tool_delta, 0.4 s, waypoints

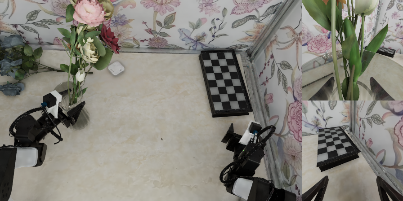R 419 908 347, 33 32 89, 94 -2 -34, 95. L -200 827 419, 65 -3 76, 76 -1 -65, 69. Camera 989, 7 89 45, 100 -8 0

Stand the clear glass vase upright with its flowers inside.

R500500500 L520501498500499500526
